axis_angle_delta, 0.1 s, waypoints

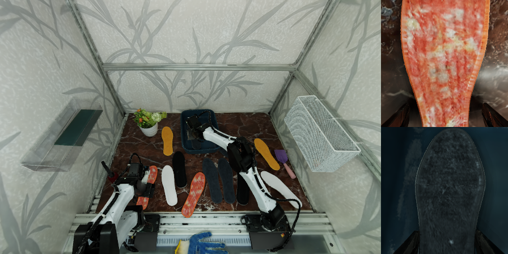R 515 30 34, 56 11 -82, 17 -99 -1, 63. L 150 301 16, 19 -2 -98, -11 -99 0, 80. Camera -119 57 878, 64 0 -77, 0 -100 0

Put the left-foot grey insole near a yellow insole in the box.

right position: -0.3 0.1 -0.8; rotation: -0.68 0.36 0.64 1.3; gripper: 7.8
left position: 0.7 0.0 -0.5; rotation: 0.15 -0.87 0.46 1.3; gripper: 8.0
